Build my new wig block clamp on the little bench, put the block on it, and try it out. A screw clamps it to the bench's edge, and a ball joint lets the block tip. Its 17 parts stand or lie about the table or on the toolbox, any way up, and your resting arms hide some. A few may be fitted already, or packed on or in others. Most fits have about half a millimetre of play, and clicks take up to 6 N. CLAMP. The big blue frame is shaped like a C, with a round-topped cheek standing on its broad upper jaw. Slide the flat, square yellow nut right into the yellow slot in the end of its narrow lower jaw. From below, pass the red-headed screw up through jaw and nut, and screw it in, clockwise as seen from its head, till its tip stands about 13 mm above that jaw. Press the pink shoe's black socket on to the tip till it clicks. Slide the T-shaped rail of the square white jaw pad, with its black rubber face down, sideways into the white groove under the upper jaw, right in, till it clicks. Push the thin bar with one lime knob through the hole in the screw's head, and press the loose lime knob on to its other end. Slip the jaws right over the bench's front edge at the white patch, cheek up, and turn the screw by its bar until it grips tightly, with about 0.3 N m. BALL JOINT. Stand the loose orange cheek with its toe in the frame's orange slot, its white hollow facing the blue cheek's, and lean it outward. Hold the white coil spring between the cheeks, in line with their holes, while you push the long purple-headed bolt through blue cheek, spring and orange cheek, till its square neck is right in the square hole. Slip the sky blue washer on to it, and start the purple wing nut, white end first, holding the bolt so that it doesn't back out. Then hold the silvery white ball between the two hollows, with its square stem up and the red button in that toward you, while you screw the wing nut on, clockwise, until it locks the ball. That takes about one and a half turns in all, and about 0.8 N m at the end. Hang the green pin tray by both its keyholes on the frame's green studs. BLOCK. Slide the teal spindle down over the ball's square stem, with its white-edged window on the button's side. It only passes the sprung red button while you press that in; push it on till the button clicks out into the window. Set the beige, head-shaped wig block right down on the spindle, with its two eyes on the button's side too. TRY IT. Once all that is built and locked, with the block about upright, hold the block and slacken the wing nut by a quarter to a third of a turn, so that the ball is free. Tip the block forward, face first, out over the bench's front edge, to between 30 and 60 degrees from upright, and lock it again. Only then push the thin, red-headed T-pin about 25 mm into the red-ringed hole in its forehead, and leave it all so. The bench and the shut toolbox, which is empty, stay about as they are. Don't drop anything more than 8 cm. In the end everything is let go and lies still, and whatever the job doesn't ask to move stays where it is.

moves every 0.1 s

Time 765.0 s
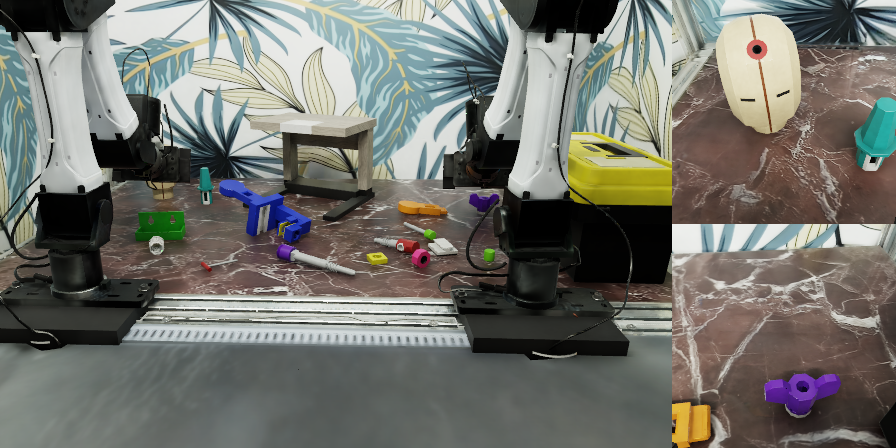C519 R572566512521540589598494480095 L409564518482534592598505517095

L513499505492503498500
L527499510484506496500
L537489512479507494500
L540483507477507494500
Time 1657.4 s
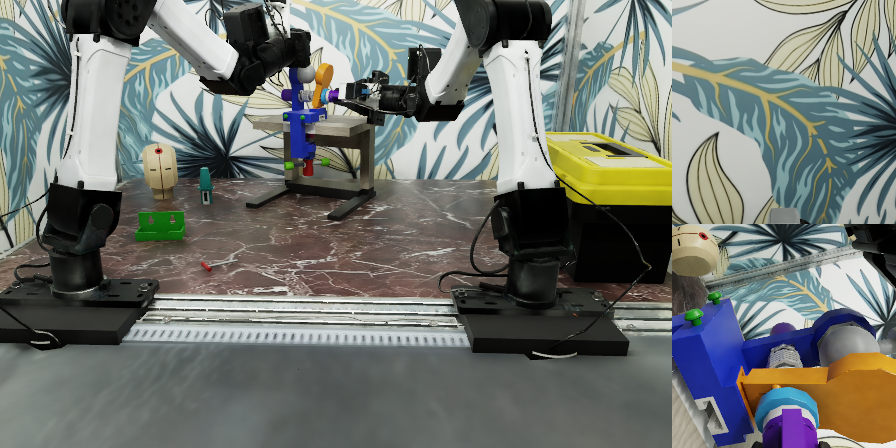C519 R499529533410500543510403520024 L485499543542474587590499456014

L498500501
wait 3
R503500500
R505500500
R504500501480500510490
R502500500460499520490
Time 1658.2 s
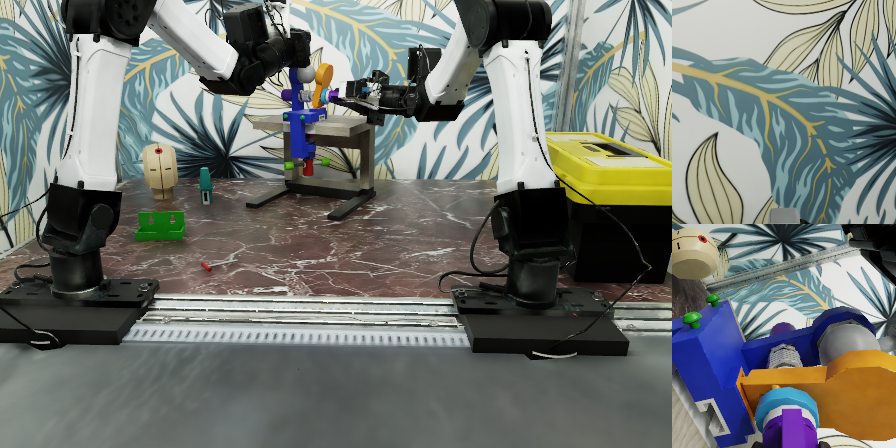C519 R499529533410500543511403523024 L485499543542474587590499456014

R501500499443498528490
R501499500434498532490
R502500500430498534490
R501500500427498535490
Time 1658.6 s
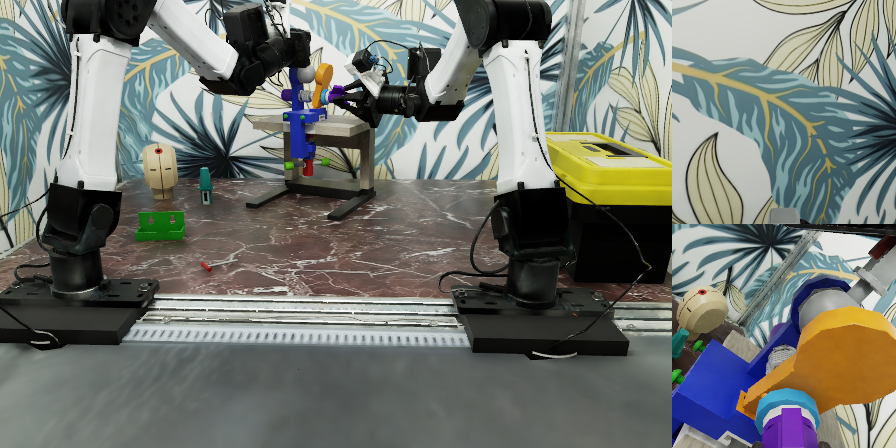C519 R499529534410500543535444575024 L485499543542474587590499456014

R501500500426498536490
R501500500425497537490
R501500500424497537490
R501500500425497537490
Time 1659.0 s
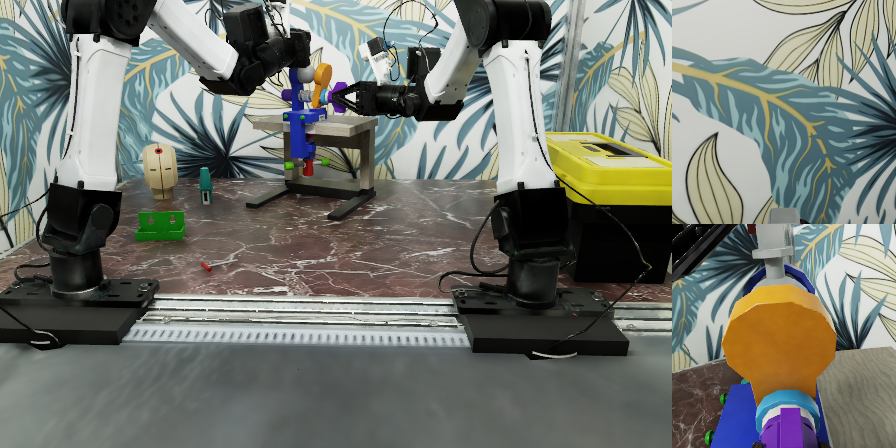C519 R499529534410500543542518589024 L485499543542474587590499456014

R500500499425497537490
R500500499425497537490
R500500499426497537490
R501500499426497537490
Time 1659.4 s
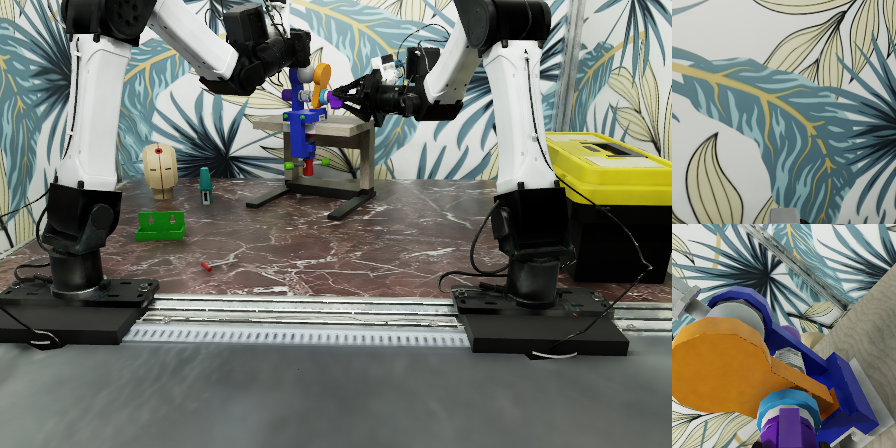C519 R499530534410500543528577557024 L485499543542474587590499456014

R501500499426497537490
R500500499427497536490
R500500499447497527490
R501500499467498517490
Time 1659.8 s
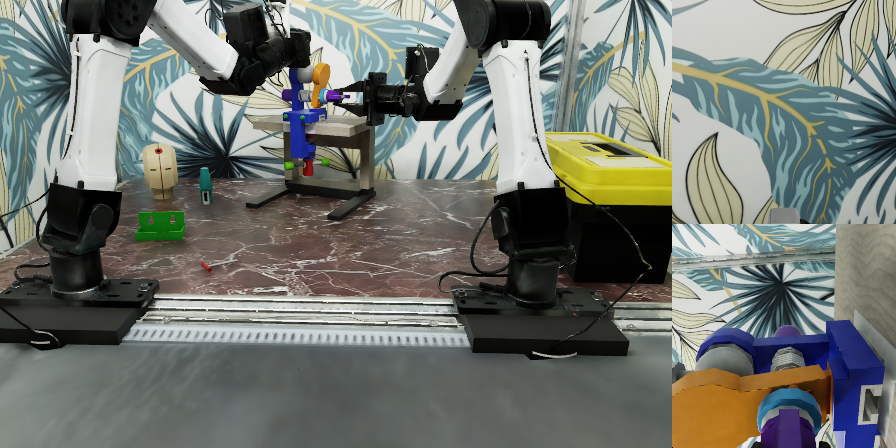C519 R498530534410500544495599490024 L485499543542474587590499456014

R501500499484498509490
R501500499492498504490
R501499499497498502490
hold
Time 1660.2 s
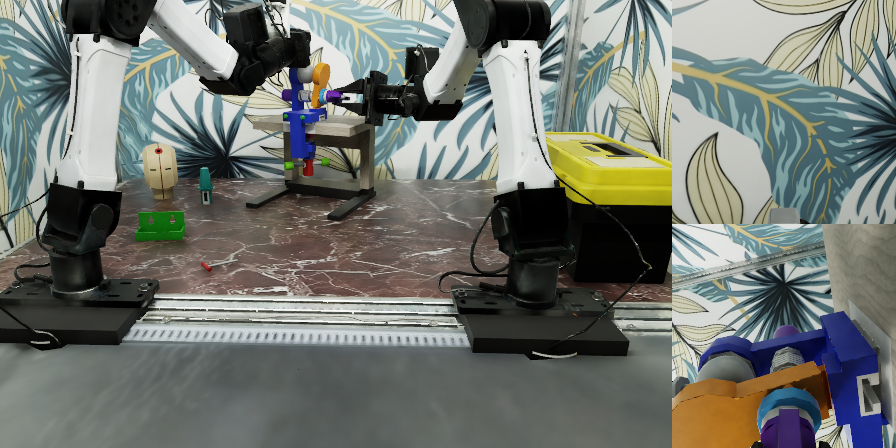C519 R498530534410500544490597480024 L485499543542474587590499456014

hold
hold
hold
R501499499501499500525
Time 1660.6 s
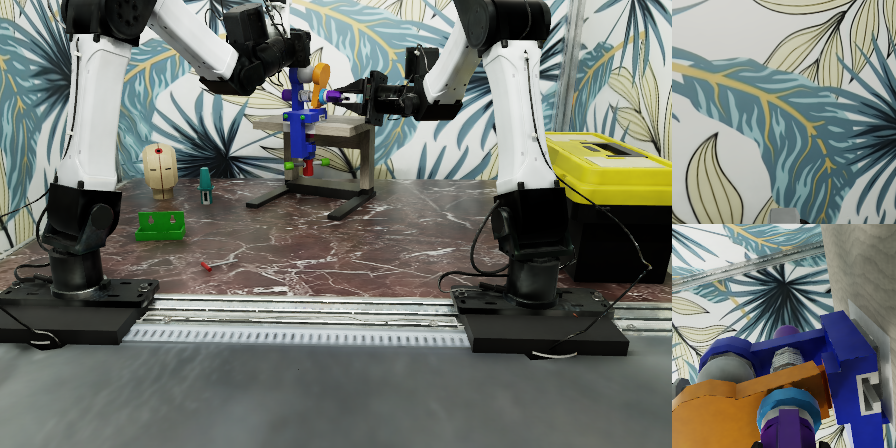C519 R498530534410500544490597479025 L485499543542474587590499456014

R500499499501499500525
R501501499501499500521
R499515498495500498500
R499515499495500498500
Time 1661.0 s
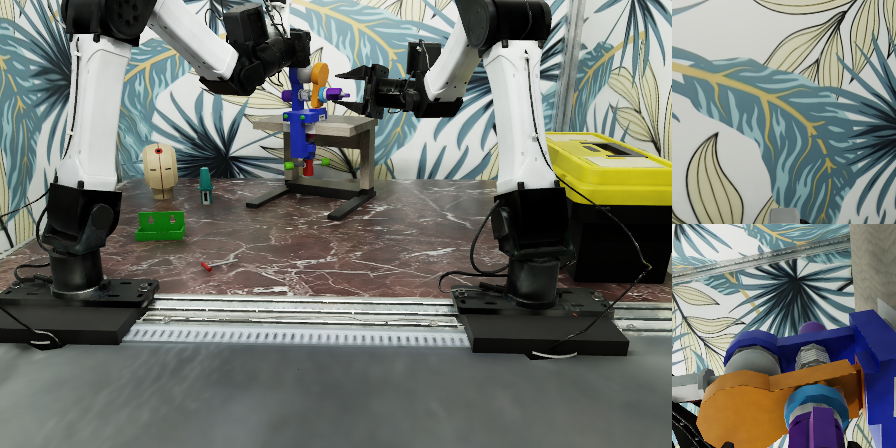C519 R498526535410496543488598484048 L485499543542474587590499456014

R499515499495500498500
R506514495499500497500
R511513493501500496500
R514512492503500495500
R512506494503500496500
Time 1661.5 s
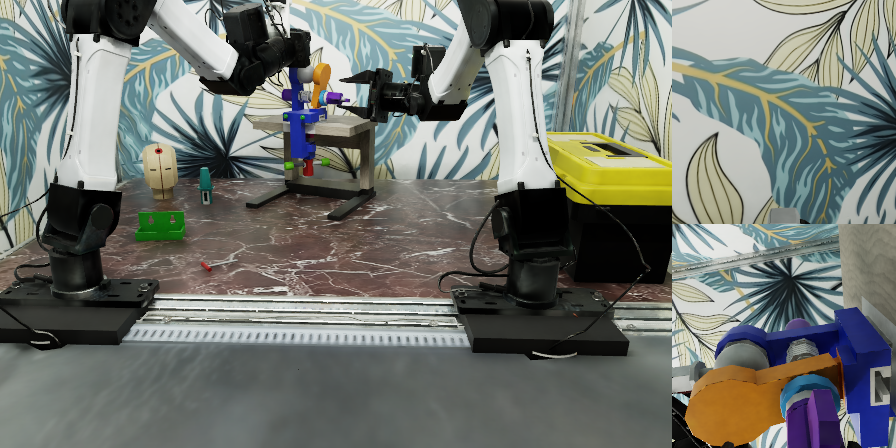C519 R500528533409497542490598485048 L485499543542474587590499456014

R510505494505501496500
R509508494505501495500
R510509495506502495500
R512508496506502494500
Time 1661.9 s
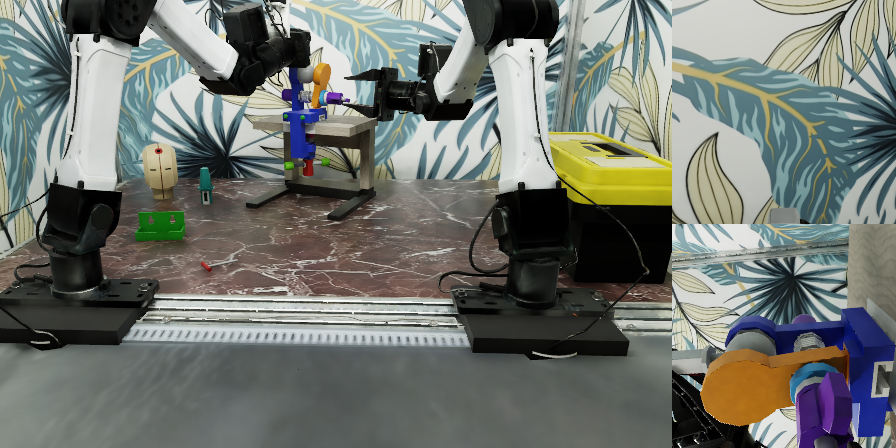C519 R504527532409496542493600495048 L485499543542474587590499456014

R511510496505502494500
R509514496503502494500
R505515497500502496500
R503516497498501497500
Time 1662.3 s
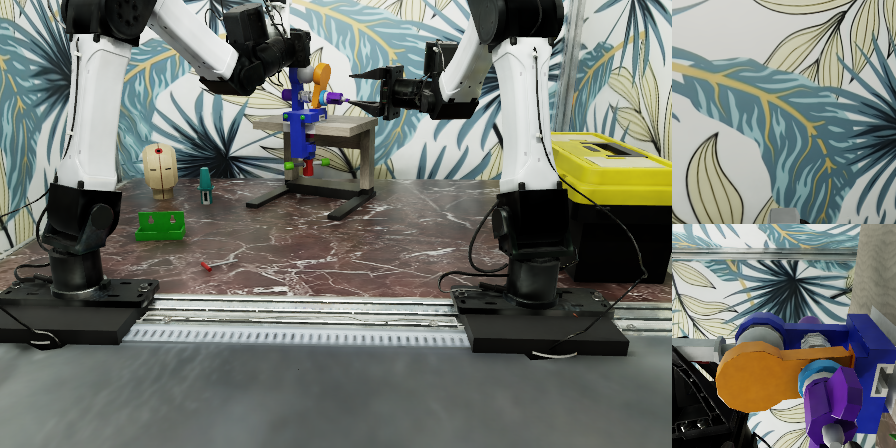C519 R506526531410496542497600503048 L485499543542474587590499456014

R501515498515502488500
R501515499533503479500
R501515499548504472500
R501515499555504469500
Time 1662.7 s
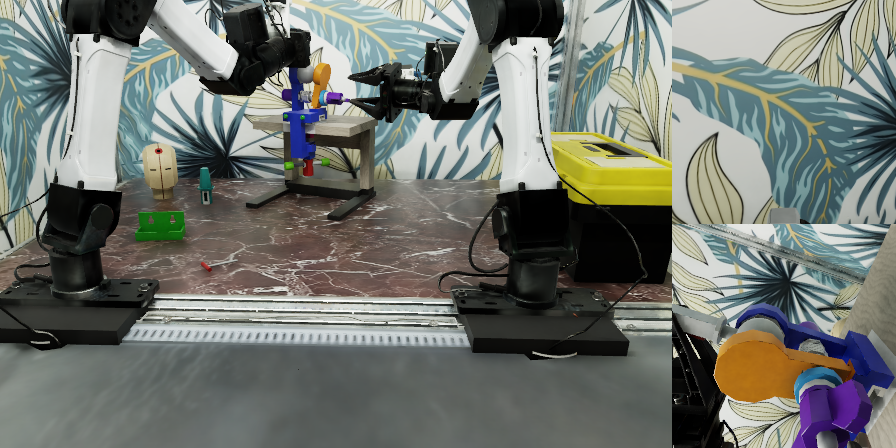C519 R506526531409496542513592537048 L485499543542474587590499456014

R501515499559504467500
R501515499561504466500
R501515499562504465500
R502515499562504465500
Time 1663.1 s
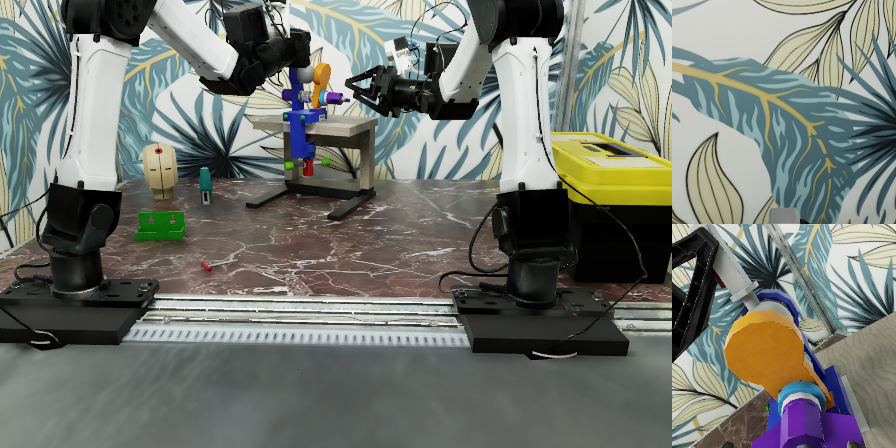C519 R506525531409496542536545582048 L485499543542474587590499456014

R502515499562505465500
R501515499562505466500
R502516500562505466500
R502517500562505465500
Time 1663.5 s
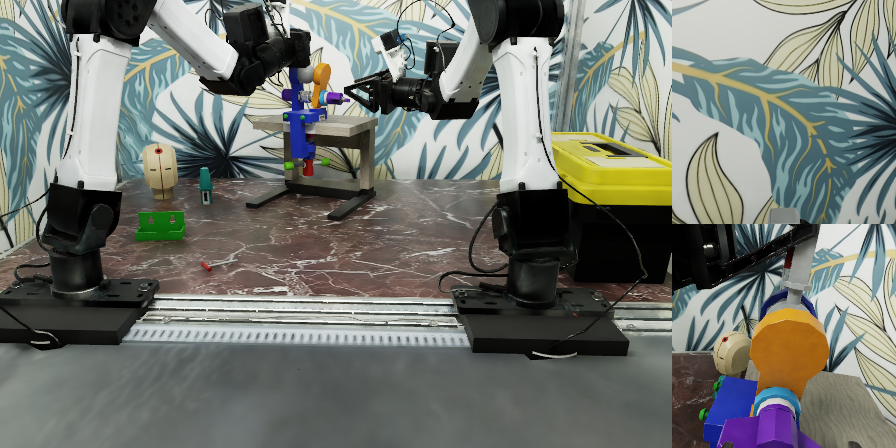C519 R506524531410495542542472586048 L485499543542474587590499456014

R501518500561505465500
R501519500560505465500
R502519500560505465500
R501519500560505466500
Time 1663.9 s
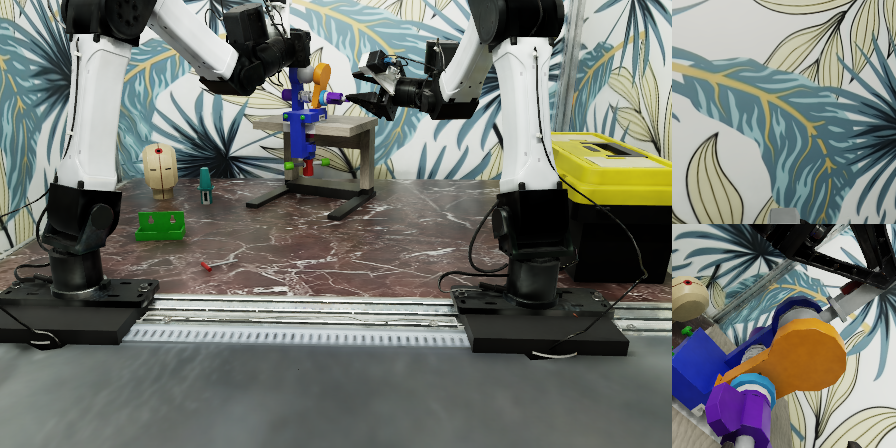C519 R506524530410495543526414545048 L485499543542474587590499456014

R501519500540504475500
R502519500521503484500
R501520500506502491500
R501520501498502495500
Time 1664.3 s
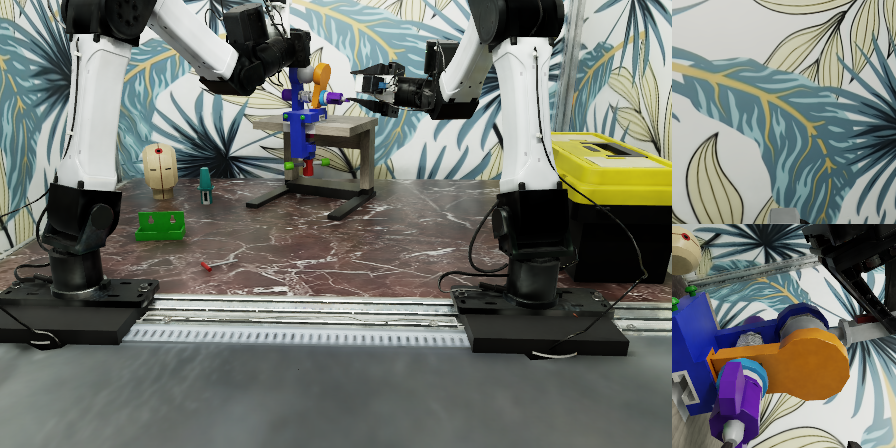C519 R506523530410494543512402514048 L485499543542474587590499456014

R501520501495502496500
R502520501493502497500
R501518500492501498500
R501515500492501499500
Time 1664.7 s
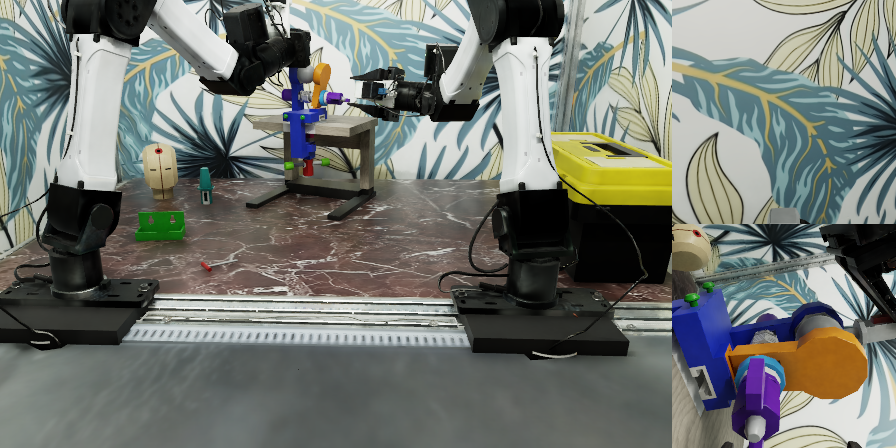C519 R506526530410497543510401514048 L485499543542474587590499456014

R501509501494501500500
R501505501496501500500
R501502502
hold
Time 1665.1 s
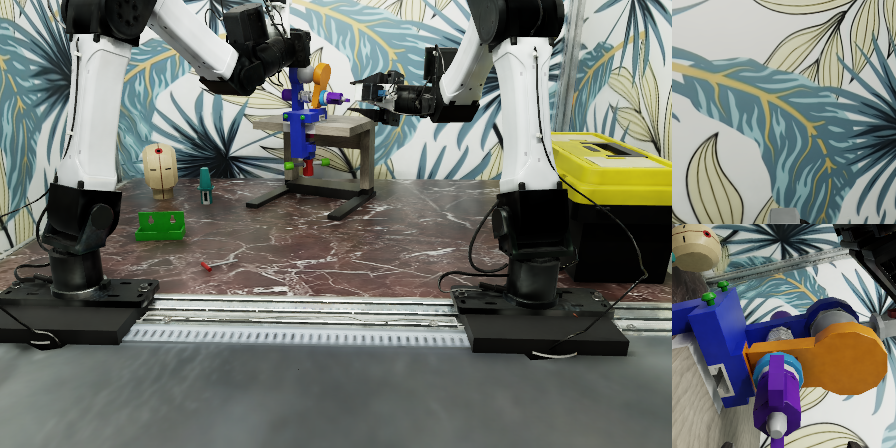C519 R506529530410500543509402518048 L485499543542474587590499456014

hold
hold
hold
hold
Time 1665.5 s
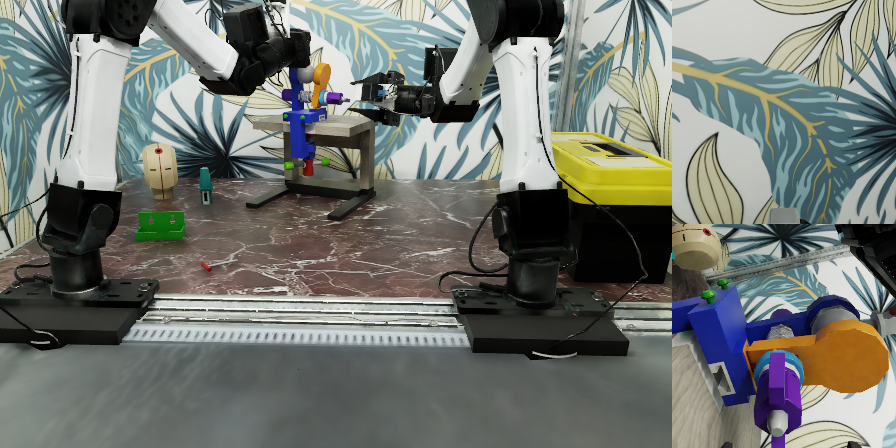C519 R506529530410500544509402519048 L485499543542474587590499456014

hold
hold
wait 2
R495500501
R489502502
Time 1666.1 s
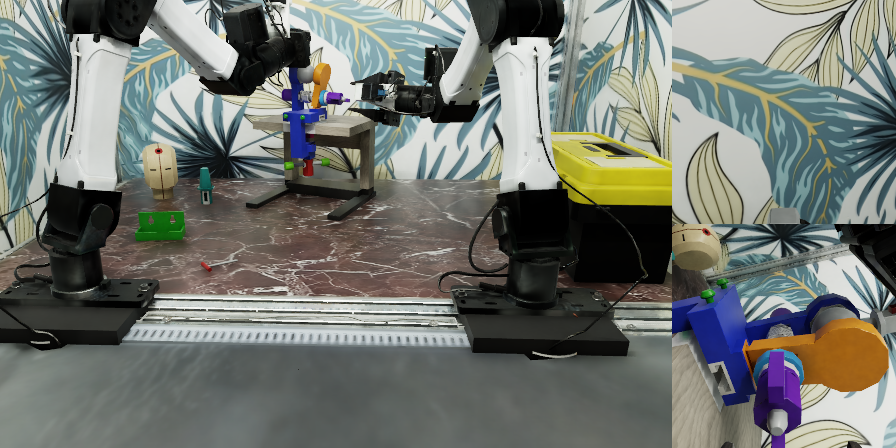C519 R506529530410500544510402519048 L485499543542474587590499456014

R485502504
R483503507
R483503506
R484505507
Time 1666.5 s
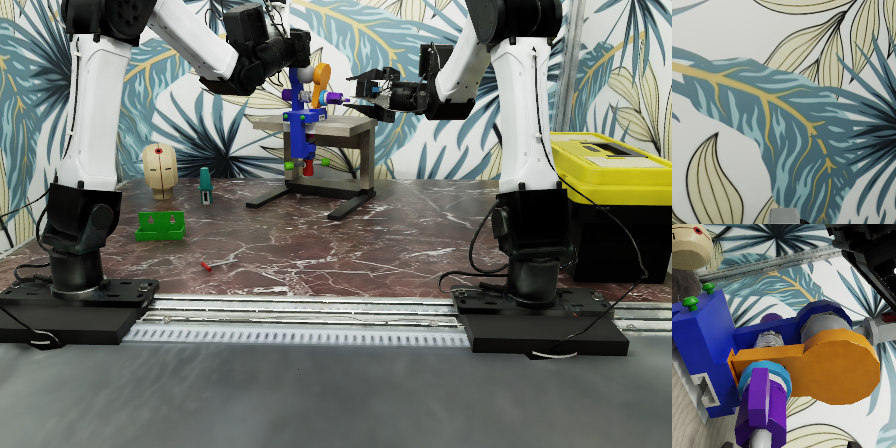C519 R504527531411498545510402517048 L485499543542474587590499456014

R486510507
R485512508
R485512507497499499500
R484511507497498499500
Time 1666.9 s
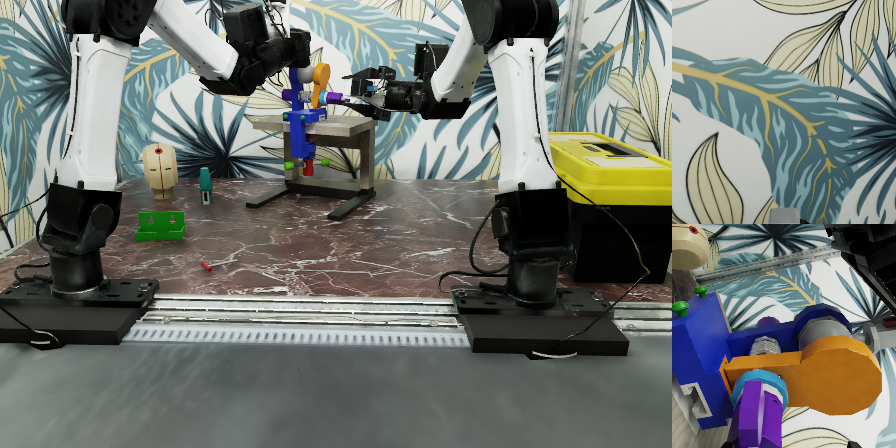C519 R502526532411498545511402517048 L485499543542474587590499456014

R484511507497498499500
R485511506
R486511504
R488510504
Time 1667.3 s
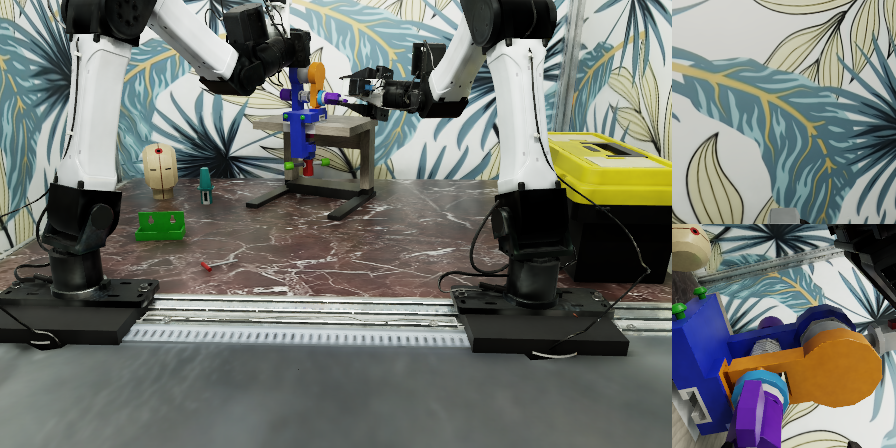C519 R501526533410499544510402518048 L484499543542474587590499456014

R489510504
R490509503
R490509502
R491509502
R491509502
R490509502
R490509502
R491509502
R491509502
R491509502
R490509502
R493509501
R496508501
R497508500
R498508499
R500508499499500500500
R500508498
R500508498
R500508498
R500508499
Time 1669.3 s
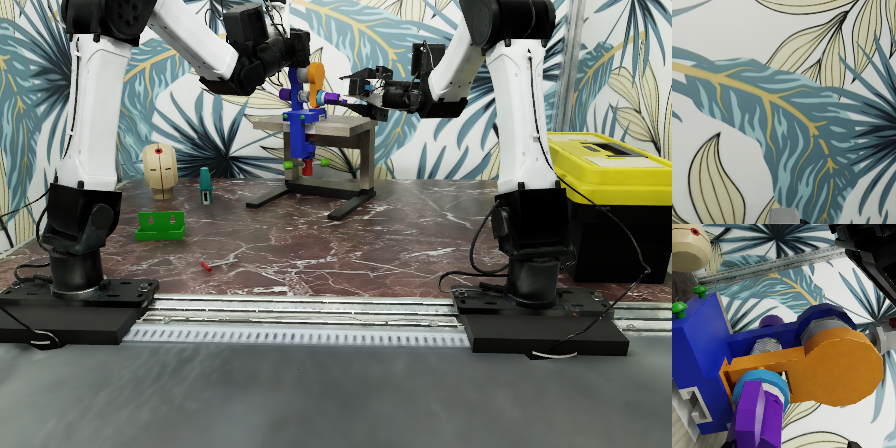C519 R500527533410499544510402518048 L484499543541474587590499457014

R500508498
R500507499
R500507499
R499506499
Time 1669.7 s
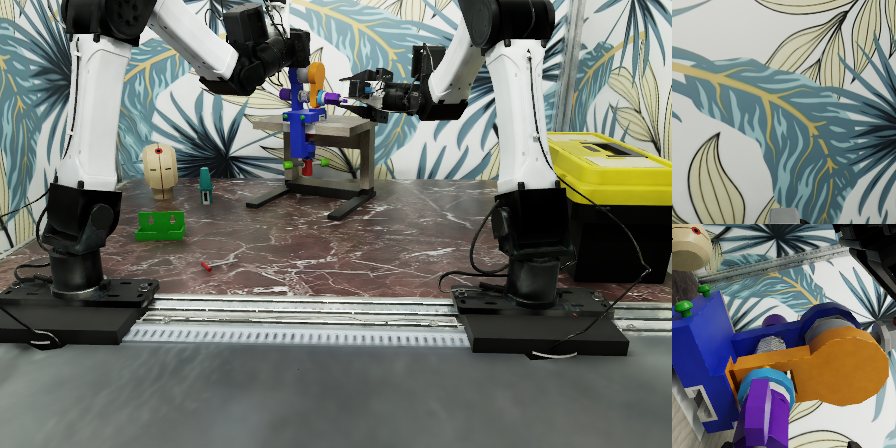C519 R501527533410498544511402518048 L484499543542474587590499457014

R499504499
hold
R502499500
R502498500
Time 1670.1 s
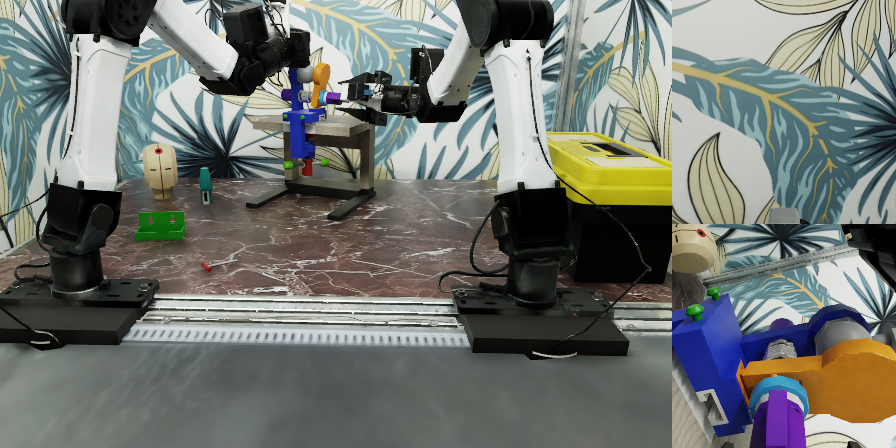C519 R500529533410499544510402519048 L484499543542474587590499457014

R502498500
R502498500
R502498500
R502498500
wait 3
R497499500
R494500501
R493500502
R493500503
R492500503
R491500504
R493500505
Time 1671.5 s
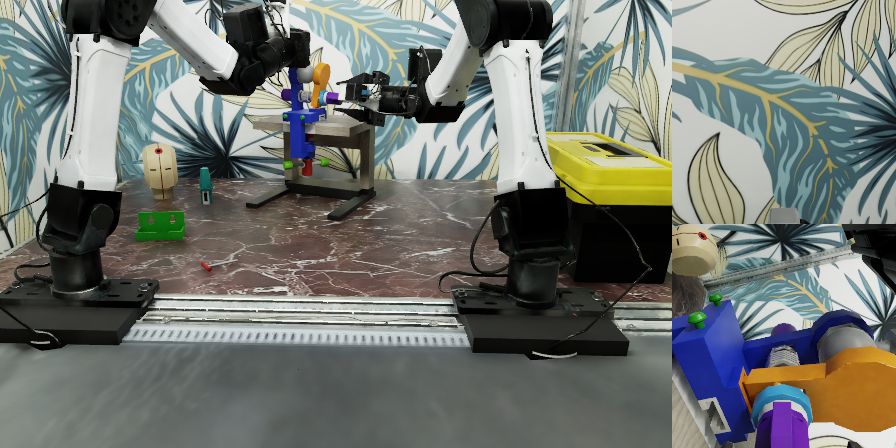C519 R499529532410499543510402519048 L484499543542474587590499457014

R494499505
R496498505
R496497505
R496497505
R496497505
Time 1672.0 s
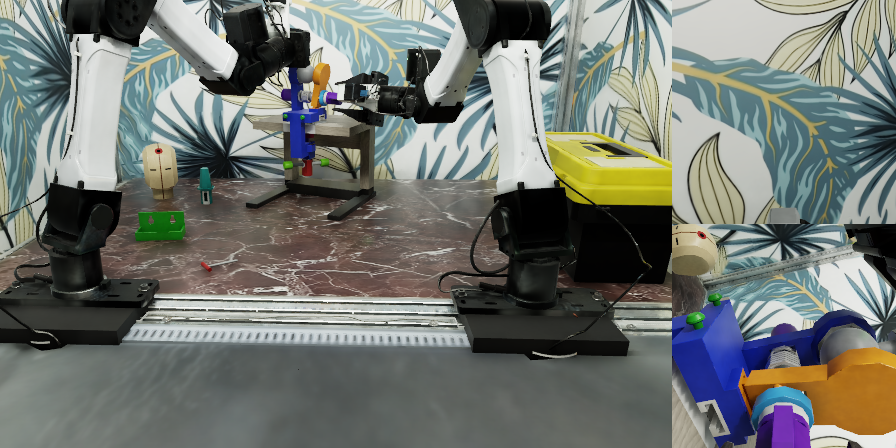C519 R498529533410499544510402519048 L484499543542474587590499457014

R496499503
R498501502
hold
hold
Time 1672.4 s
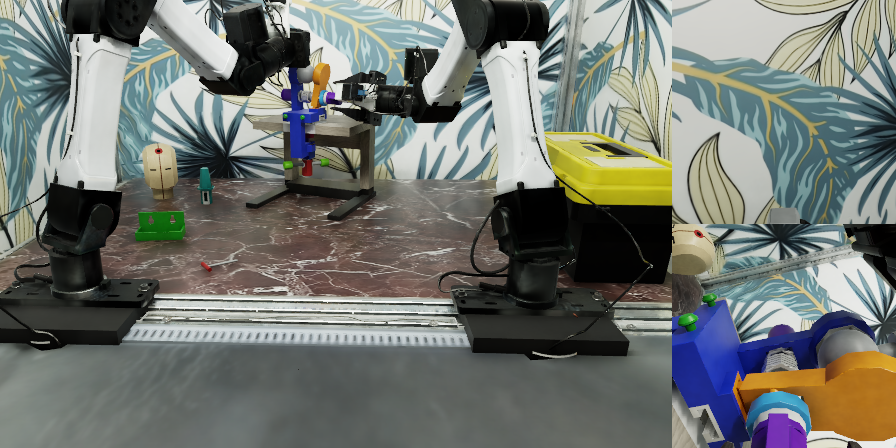C519 R497529534410499544510402519048 L484499543542474587590499457014

hold
hold
hold
R500500500500499499460
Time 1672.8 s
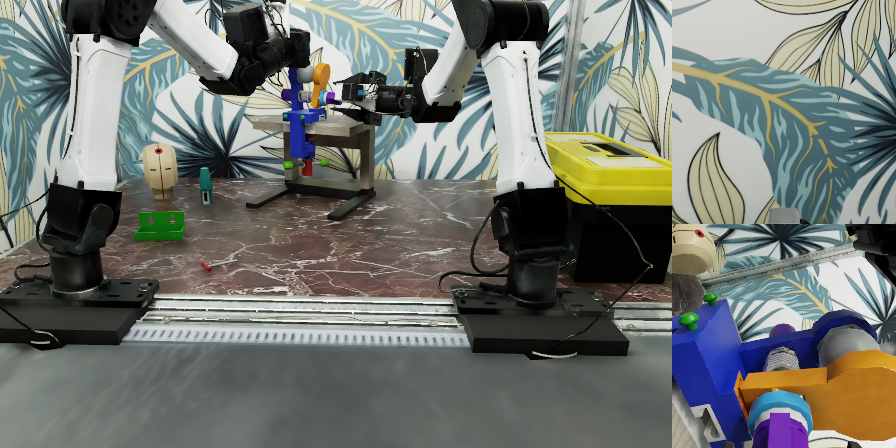C519 R497529534410499544510402519038 L484499543542474587590499457014

R500500500500499500460
R500499500500500500473
R500498499501500500478
R501497499501500500477
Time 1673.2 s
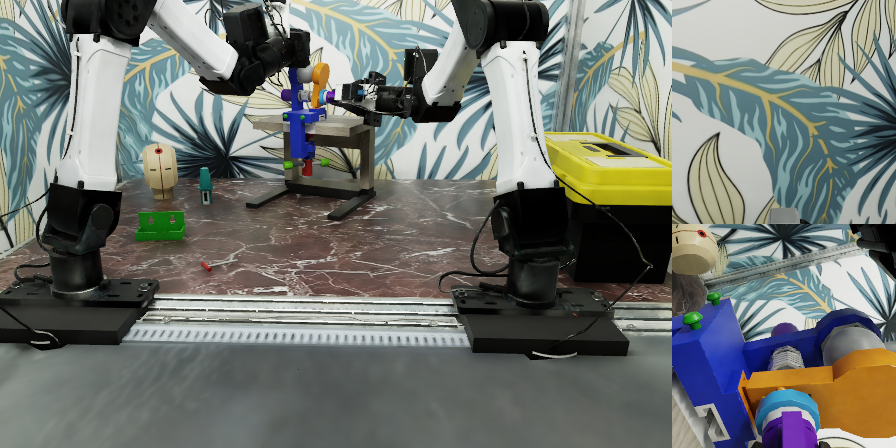C519 R497530534410500544510403520024 L484499543542474587590499457014

R501498499501500500477
R500498499
R500498499
R500498499
R500498499
R500498499
R500498499
R500498499
R501498499
R500498499
hold
R500498499
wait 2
R503498500
R505498500
R504498500481500510490
R503498500461499520490
R502498500443498528490
R502498500434498533490
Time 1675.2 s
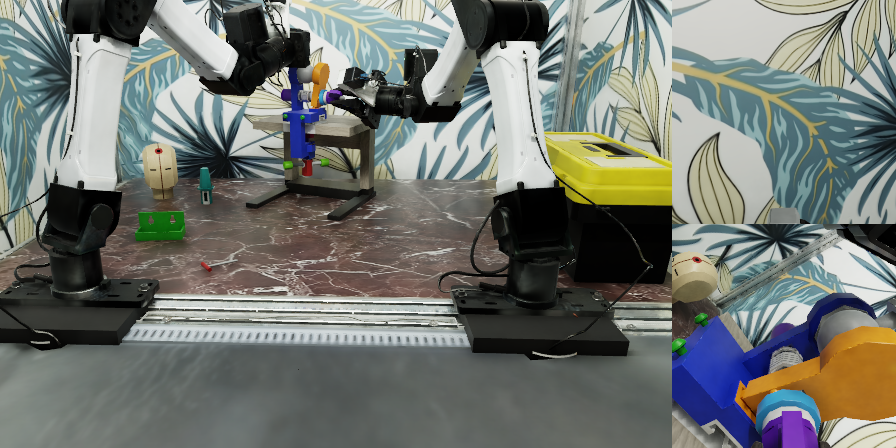C519 R497529534410500544525417551024 L484499543542474587590499457014

R502498500430498535490
R501498500427498536490
R501498501426498537490
R501498501425498537490
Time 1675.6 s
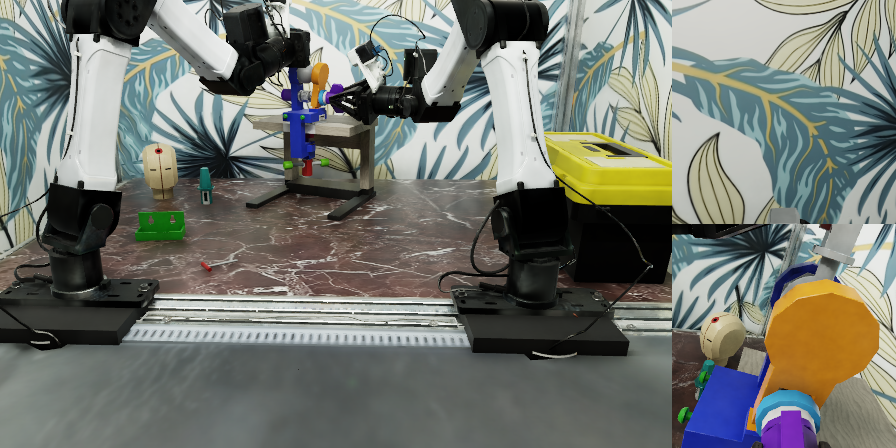C519 R497530534410500544543478588024 L484499543542474587590499457014

R501498501425498537490
R501498501425498537490
R501498501425498537490
R501498501425497538490
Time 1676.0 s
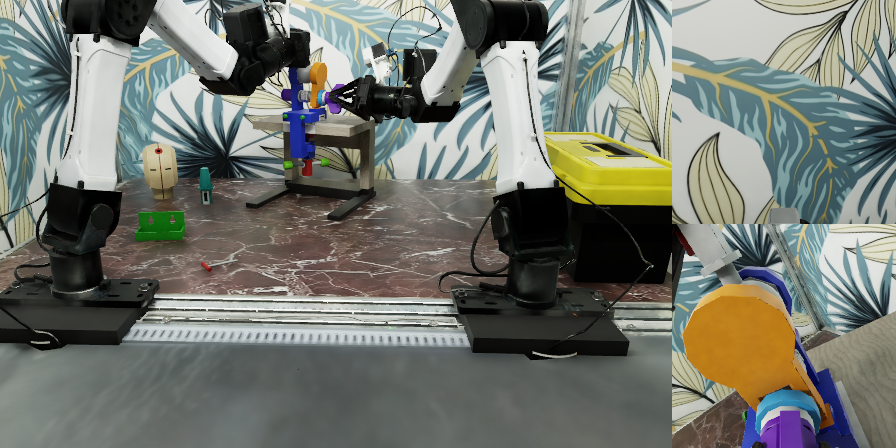C519 R497530535410500544537554576024 L484499543542474587590499457014

R501498501425497538490
R501497501425497538490
R501497501426497537490
R501497501427497537490
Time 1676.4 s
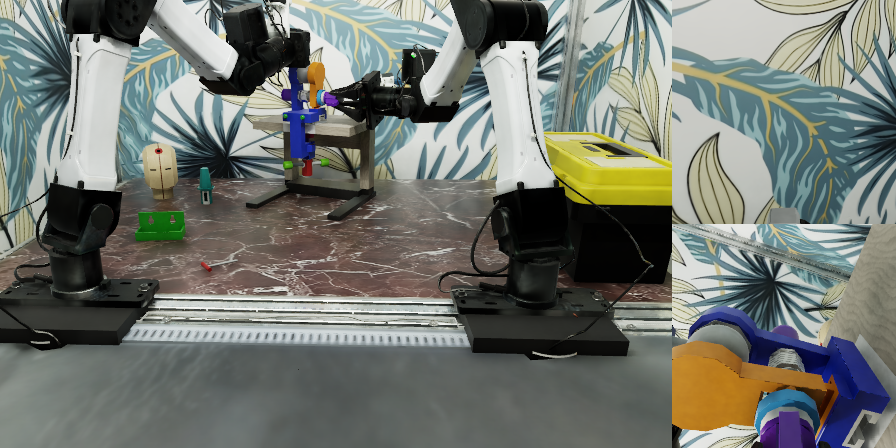C519 R497531535410500544513595527024 L484499543542474587590499457014

R502497501447498527490
R502497501467498517490
R502497501483498509490
R502497501491499505490
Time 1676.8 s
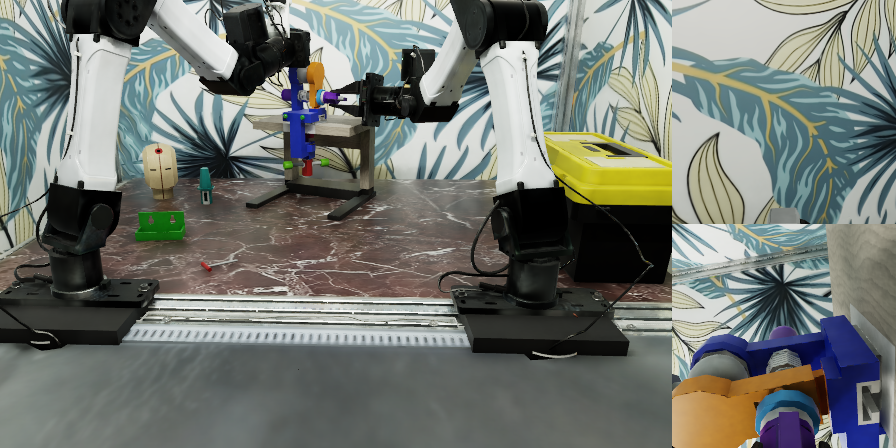C519 R496531534410500544492598484024 L484499543542474587590499456014

R502497501495499504490
R502497501497499503490
R502497501
R502497501
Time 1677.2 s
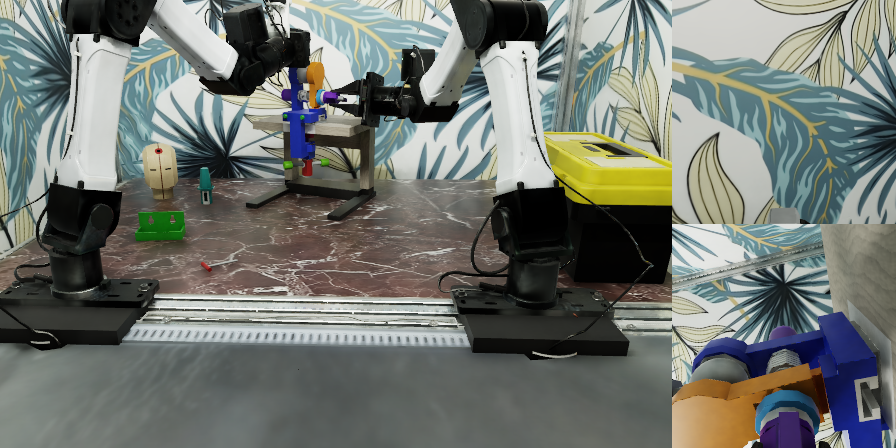C519 R496531534410500544490597479024 L484499543542474587590499456014

R502497501
R502497501
R502497501
R502497500
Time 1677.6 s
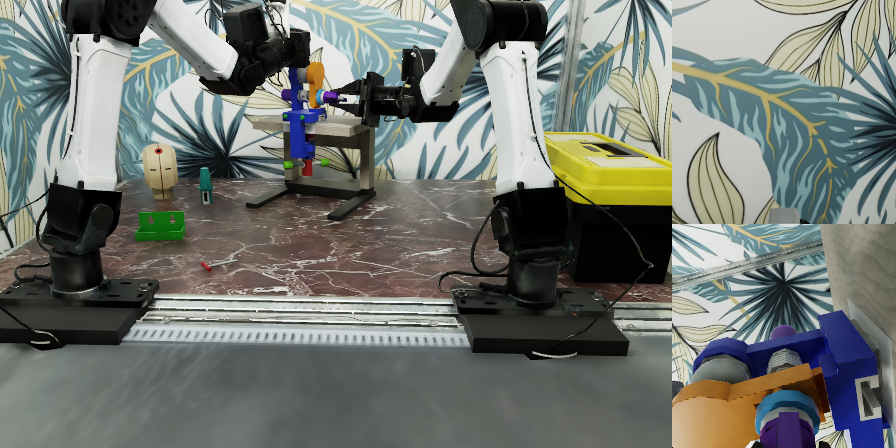C519 R496531534410500543489597478024 L484499543542474587590499456014

R502497500
R501497500
R501498500
R501497500
R501498500
R501498500
R501498500
R501498500
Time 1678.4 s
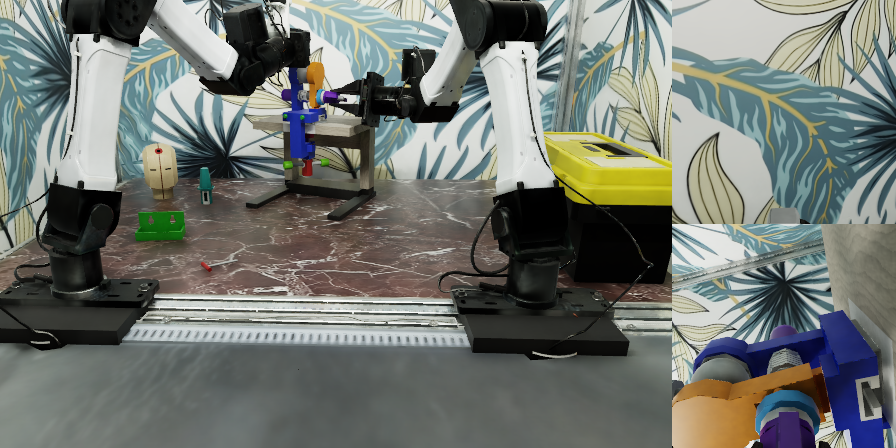C519 R496531534410500543489597479024 L484499543542474587590499456014

R501498500
R501498500502500500525
R501498500501500500525
R501499500501500500521
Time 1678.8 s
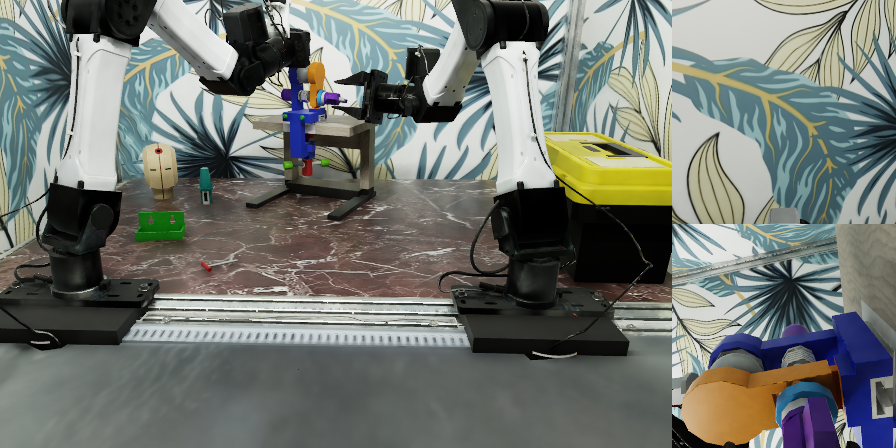C519 R499529535410497543489598483047 L484499543542474587590499456014

R496504500
R493506499496501499500
R494506500496501499500
R501506497500500497500
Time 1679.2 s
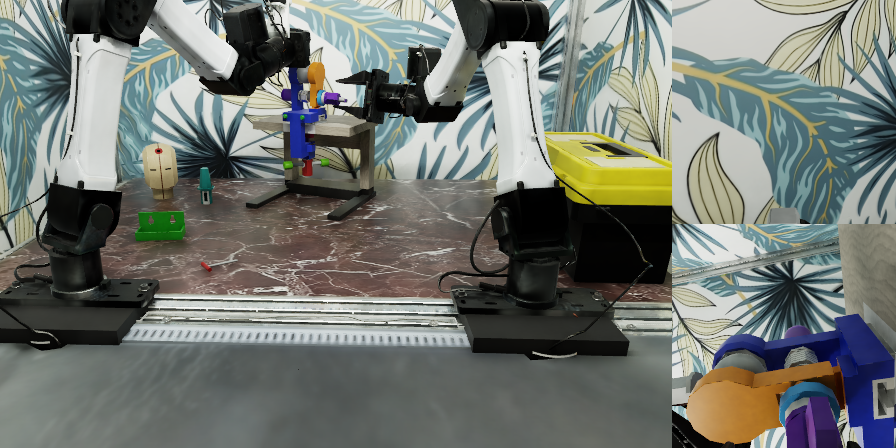C519 R499529535410497543489598484047 L484499543542474587590499456014

R507505494502500496500
R512504493504500496500
R511503492503500497500
R512503492504501497500
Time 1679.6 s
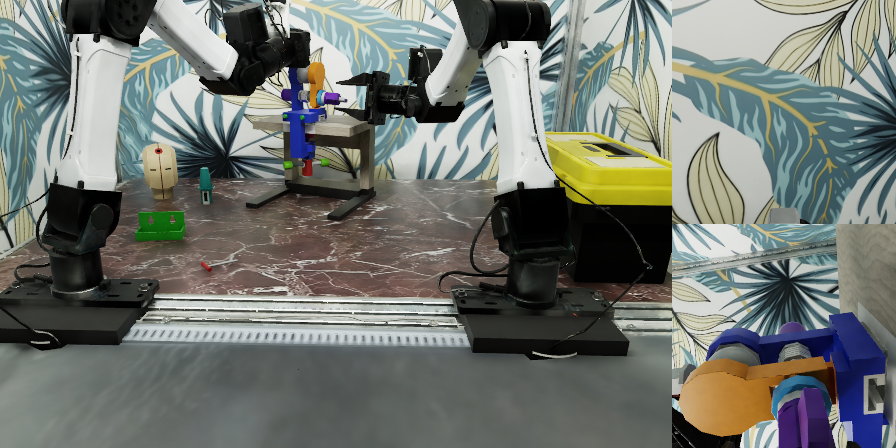C519 R499529534409498542492599487047 L484499543542474587590499456014

R513502493505501496500
R513501492507501496500
R514500493508501495500
R514501492508501495500
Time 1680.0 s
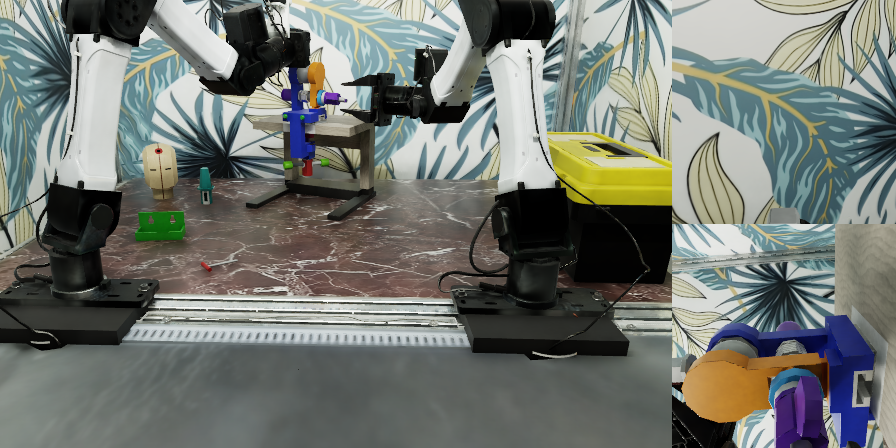C519 R502530533410499543496600495047 L484499543542474587590499456014

R512501493507501496500
R509501493504500497500
R506501494
R505501495520501490500
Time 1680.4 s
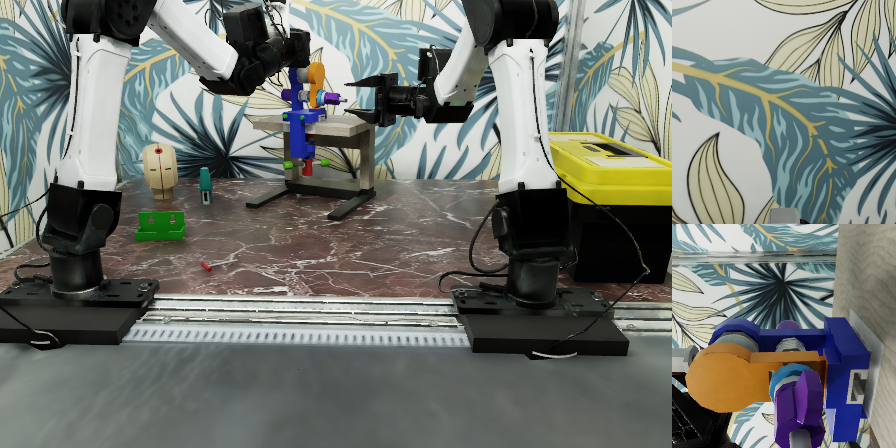C519 R504530533410499543499600501047 L484499543542474587590499456014

R505500495538501481500
R505500495553502474500
R505500495561502470500
R505500496564503468500
